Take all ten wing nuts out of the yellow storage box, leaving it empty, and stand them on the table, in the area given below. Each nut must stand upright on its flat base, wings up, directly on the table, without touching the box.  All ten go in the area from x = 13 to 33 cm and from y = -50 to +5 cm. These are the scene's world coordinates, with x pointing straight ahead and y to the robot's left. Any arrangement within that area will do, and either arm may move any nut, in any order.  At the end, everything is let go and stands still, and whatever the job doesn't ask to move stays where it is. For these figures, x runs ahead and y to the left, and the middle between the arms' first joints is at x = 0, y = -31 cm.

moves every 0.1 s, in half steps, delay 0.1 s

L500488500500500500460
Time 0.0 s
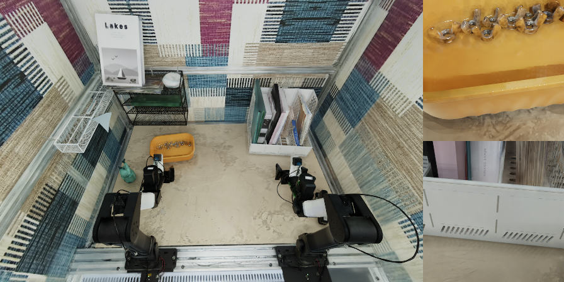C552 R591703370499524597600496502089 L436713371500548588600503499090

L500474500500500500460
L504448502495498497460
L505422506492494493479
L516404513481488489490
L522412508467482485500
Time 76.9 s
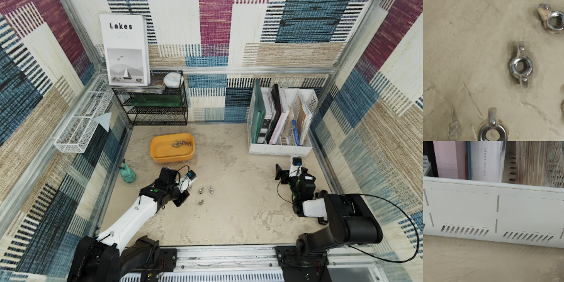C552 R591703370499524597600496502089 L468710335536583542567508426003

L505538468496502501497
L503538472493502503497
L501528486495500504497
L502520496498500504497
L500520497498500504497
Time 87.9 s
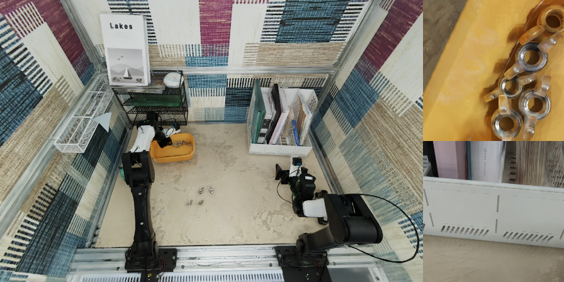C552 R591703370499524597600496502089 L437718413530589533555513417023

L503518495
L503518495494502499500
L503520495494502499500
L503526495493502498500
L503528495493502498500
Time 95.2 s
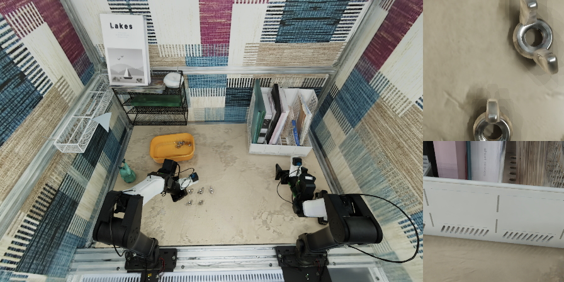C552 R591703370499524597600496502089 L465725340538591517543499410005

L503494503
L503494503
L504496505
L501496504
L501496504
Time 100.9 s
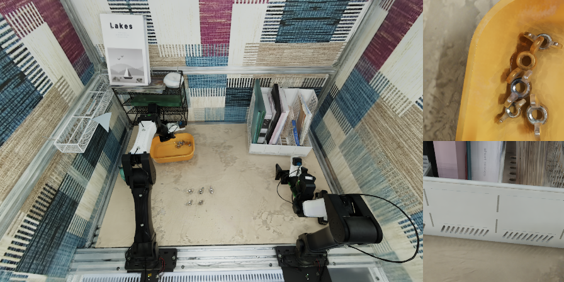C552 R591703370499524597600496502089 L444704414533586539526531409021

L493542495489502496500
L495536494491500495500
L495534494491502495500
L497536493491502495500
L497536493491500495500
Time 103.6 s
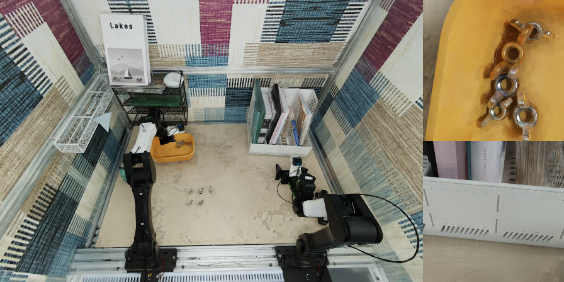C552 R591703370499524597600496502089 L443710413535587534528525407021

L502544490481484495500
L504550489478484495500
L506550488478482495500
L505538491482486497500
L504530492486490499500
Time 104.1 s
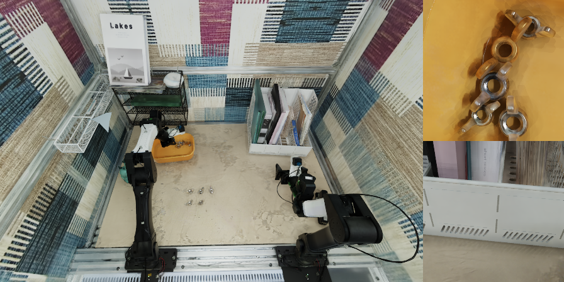C552 R591703370499524597600496502089 L443716412536589529536516408021

L502528493489494499500
L501530494490496500500
L501532494490496500500
L501532494490496500500
L499530496490496500500
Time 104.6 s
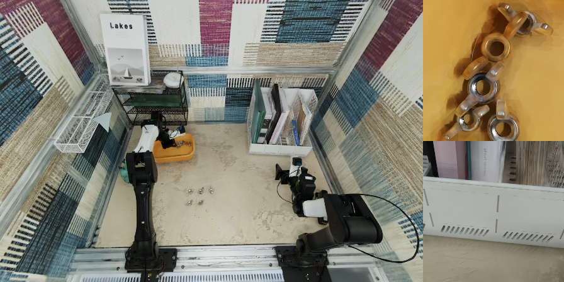C552 R591703370499524597600496502089 L444720411536590526538512408021

L499524496493498501500
L500518497494498502500
L500512497
L500512497
L500512497
L500512497
L500512497
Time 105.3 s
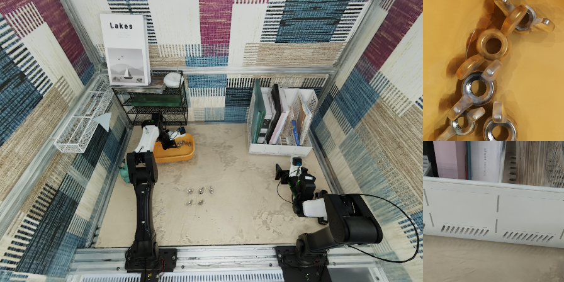C552 R591703370499524597600496502089 L444722411536590525538510408021

L499510498
L499506498
hold
hold
hold
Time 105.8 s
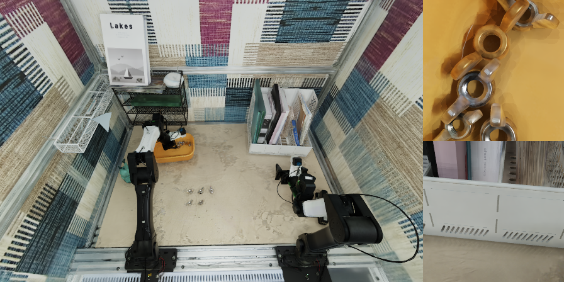C552 R591703370499524597600496502089 L444723411535591524539509408021

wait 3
L500498500502500499478
L500498500502500499478
L500498500500500497493
hold
hold
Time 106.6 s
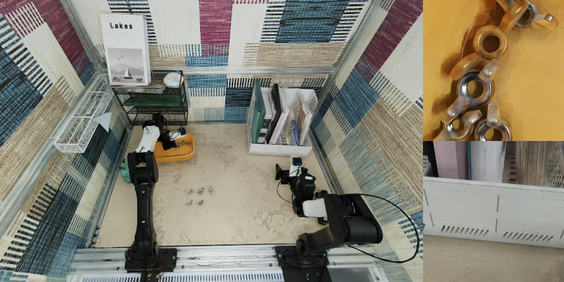C552 R591703370499524597600496502089 L444723411535591524539509408004

hold
hold
hold
hold
hold
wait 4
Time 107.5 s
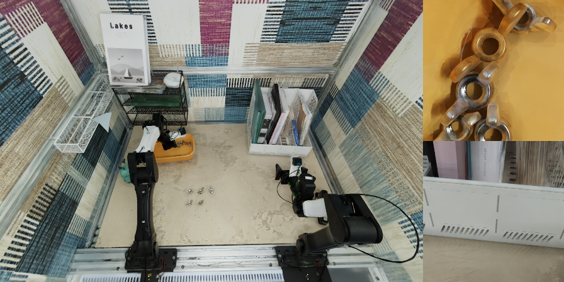C552 R591703370499524597600496502089 L444723411536590524539509408004

hold
L500484503504500502496
L499468506507500502496
L498436504513500503496
L497404503520498502496
L499360498526492500496
L503322500533484499496
L502348512530486499496
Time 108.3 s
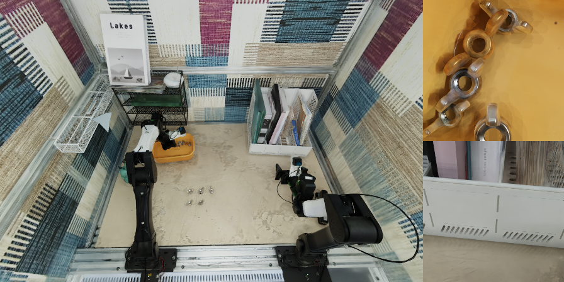C552 R591703370499524597600496502089 L444716408536590526540510409004

L511362488526484500496
L522382464520482499496
L532396435514480499496
L534384431517478499496
L525394439523478500496
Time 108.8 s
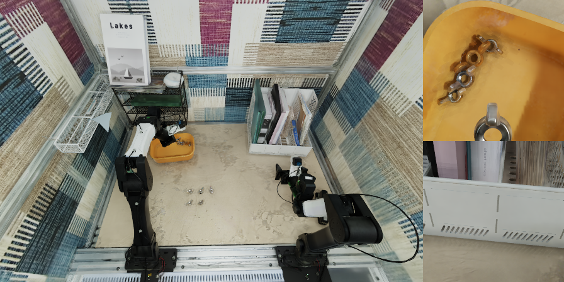C552 R591703370499524597600496502089 L449696399535587535549515414004

L515414442520478499496
L506442457516480500496
L506456457516480500496
L508464450516480500496
L507464451516482500496
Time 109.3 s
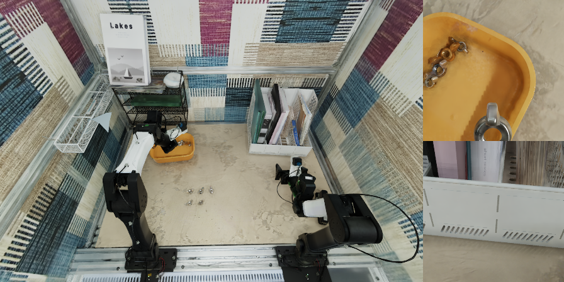C552 R591703370499524597600496502089 L454687384534585540557515419004

L505458452517480499496
L502462452520480499496
L501472453517480499496
L501480448517480499496
L501482450519480498496
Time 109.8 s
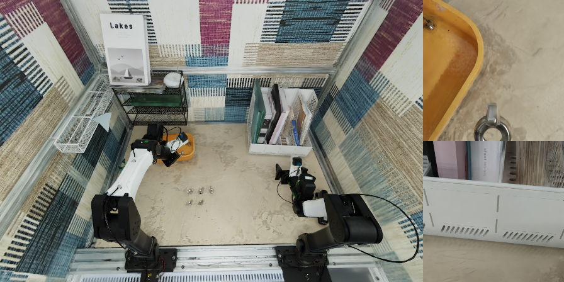C552 R591703370499524597600496502089 L457686368533584544564514425005

L498488453516482497496
L496492454516480497496
L495498455517480496496
L496504457516480497496
L494510458515480496496
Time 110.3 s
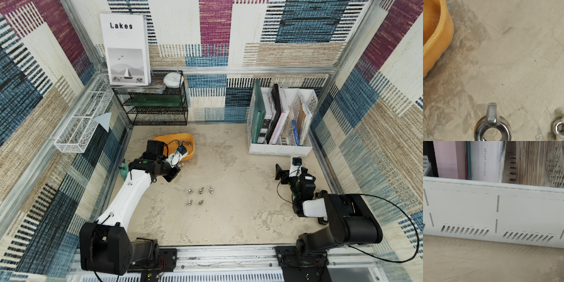C552 R591703370499524597600496502089 L458690352532583546571512430005

L494516464515480496496
L491524464515480496496
L489530465510480497496
L490534469510480497496
L490538472509480495496
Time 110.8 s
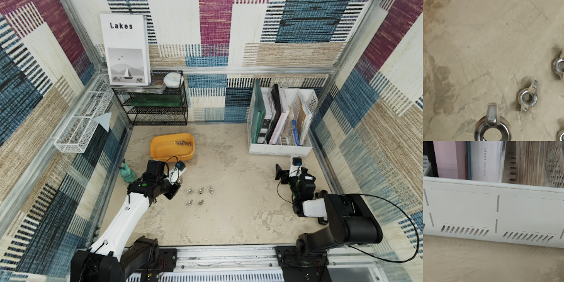C552 R591703370499524597600496502089 L458700338531582547577508436005

L491522489512482498496
L489524493508484501496
L491530495507486502496
L489544486503488503496
L489526496505490503496
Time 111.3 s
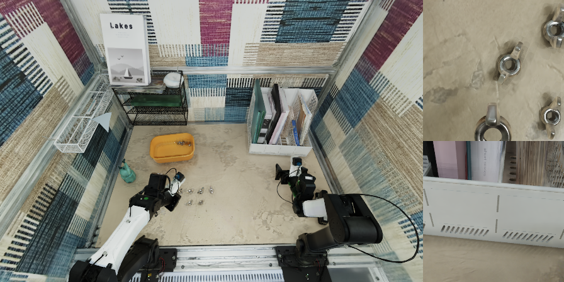C552 R591703370499524597600496502089 L458711330530584545581503441005

L491518505504492505496
L492512512505494506496
L491520508502494506496
L490526503501494507496
L489516506502496506496
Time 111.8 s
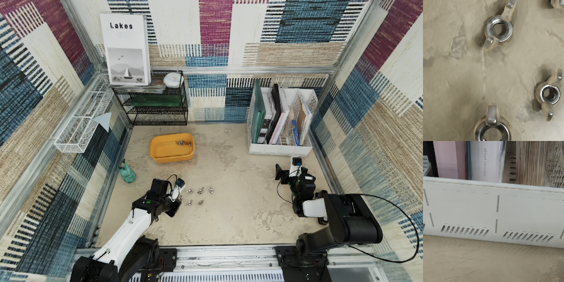C552 R591703370499524597600496502089 L457718325528588539582499443005

L492510512503496507496
L491506515503496507496
L492508512502496506496
L492508512502496506496
L492510512502496506496
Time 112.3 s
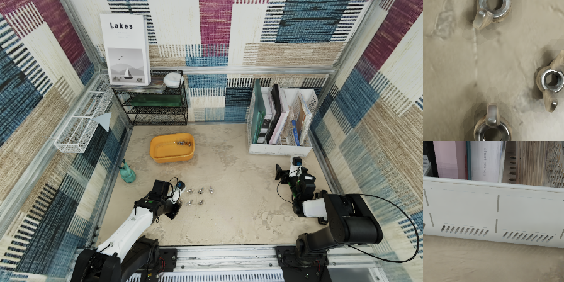C552 R591703370499524597600496502089 L457722323527590534582497443005

L490510510502496506496
L492506512505498506496
L491500515507498505496
L493498516508498507496
L491498515507496505496
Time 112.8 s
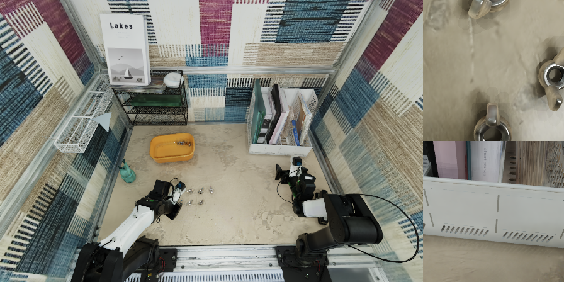C552 R591703370499524597600496502089 L457724323526591532582496443005

L491498515507496505496
L490496513507498505496
L492498512507498505496
L495498509505498503496
L498498507
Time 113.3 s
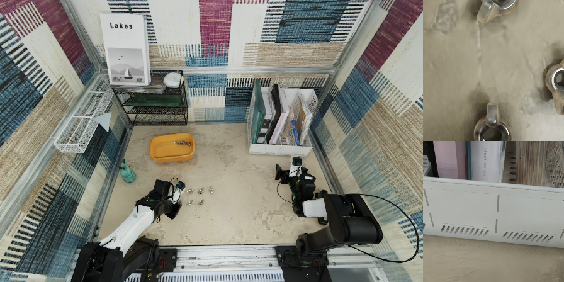C552 R591703370499524597600496502089 L456724324525591533583498444005

L498498504
hold
hold
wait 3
L500498500500500500522
L500496500500500500521
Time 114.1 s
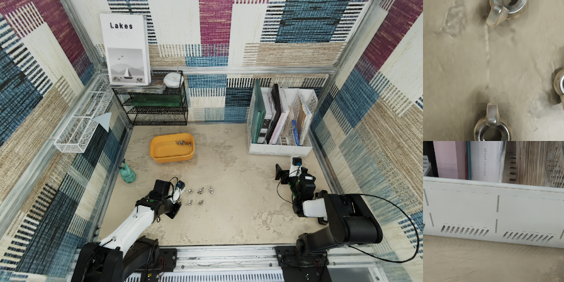C552 R591703370499524597600496502089 L456724325524591535583500444007

L500482500500500500516
L500468500
L501440507
L503418516
L506400536499494498493
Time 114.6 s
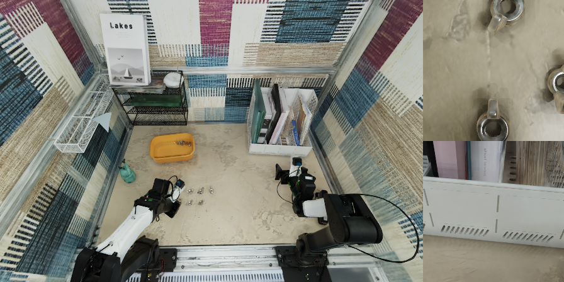C552 R591703370499524597600496502089 L456719326524590536583500444024

L505398547497488497493
L506412567493480495500
L507428582491476495500
L507454585491476495500
L504468581492476493500
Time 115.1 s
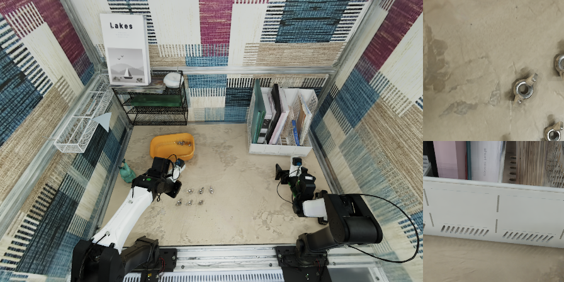C552 R591703370499524597600496502089 L459699341524588541587499450019

L502476578495478494500
L501482581498478494500
L502484588499478493500
L505484591501478492500
L502488598502478493500
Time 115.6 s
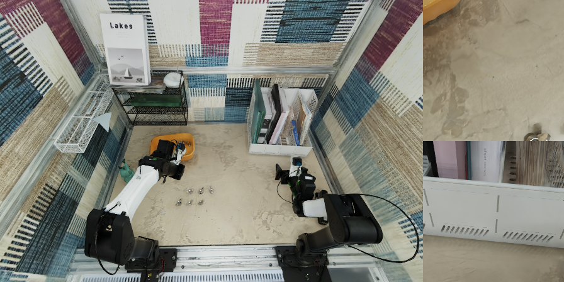C552 R591703370499524597600496502089 L461696356523588541592494461019

L505490601504478492500
L504494600505478493500
L502500601504478492500
L502504601504478492500
L501506602504478492500
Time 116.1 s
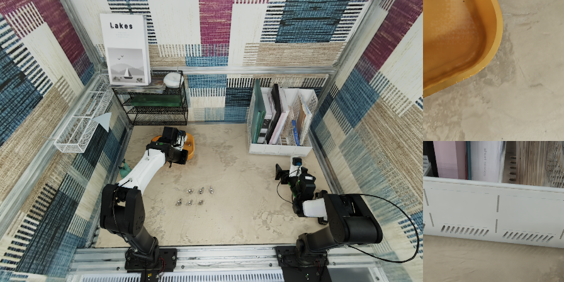C552 R591703370499524597600496502089 L463695374523587544595490472018

L499512601505478493500
L499518601505478491500
L500522598505480491500
L498530597504480492500
L497536592502480493500
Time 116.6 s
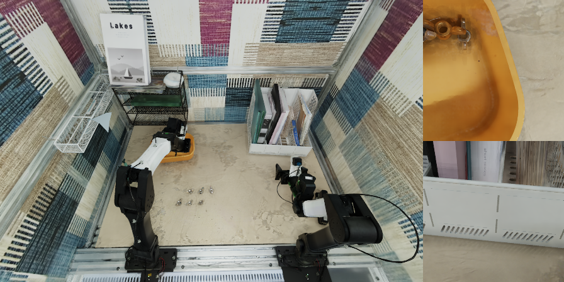C552 R591703370499524597600496502089 L465699392522585548597485483018

L497536582502482493500
L494542566500486497500
L493540552499490498500
L493538542500492500500
L493532536500492500500
